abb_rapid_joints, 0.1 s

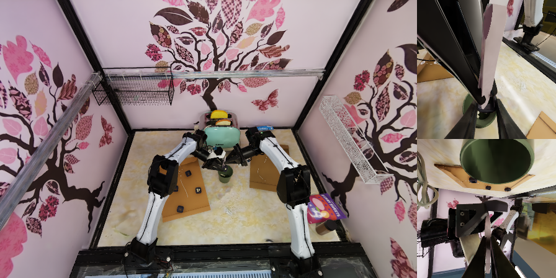R joints 18 137 125 -75 -67 87, 398 -8 183, -27 88 -39, -94 -33 -10, 9. L joints -18 138 118 -69 65 88, 395 11 133, -28 -86 -43, -95 30 1, 30. Camera -85 39 907, 65 5 -76, 8 -100 0
T_ROB_R: MoveAbsJ [18.4,136.7,124.9,-75.4,-67.5,86.8], vmax, fine, tool0;
T_ROB_R: g_MoveTo 9.0;
T_ROB_L: MoveAbsJ [-18.1,138.3,118.1,-69.2,65.4,87.9], vmax, fine, tool0;
T_ROB_L: g_MoveTo 29.8;

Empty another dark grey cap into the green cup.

T_ROB_R: MoveAbsJ [19.2,137.4,125.0,-78.2,-68.0,91.6], vmax, fine, tool0;
T_ROB_R: g_MoveTo 0.0;
T_ROB_L: MoveAbsJ [-18.3,138.1,118.0,-69.1,65.5,87.7], vmax, fine, tool0;
T_ROB_L: g_MoveTo 19.3;
